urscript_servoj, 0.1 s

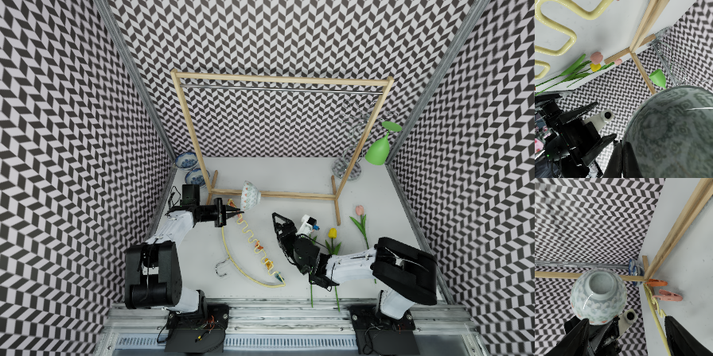R joints 64 98 35 57 35 87, 276 43 175, 87 47 -11, -4 -15 -99, 68. L joints 5 85 49 -23 69 -91, 313 176 180, 26 -91 -32, 87 7 50, 5. Camera -108 72 902, 62 0 -78, 0 -100 0
servoj([1.1161, 1.7151, 0.6107, 0.9972, 0.6178, 1.5224]) # right
rq_move(72) # right
servoj([0.0839, 1.4830, 0.8602, -0.4039, 1.2043, -1.5869]) # left
rq_move(243) # left

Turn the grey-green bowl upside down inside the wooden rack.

servoj([1.0918, 1.7304, 0.6443, 1.0907, 0.6356, 1.5573]) # right
rq_move(70) # right
servoj([0.0724, 1.5219, 0.8436, -0.4046, 1.2534, -1.5702]) # left
rq_move(255) # left
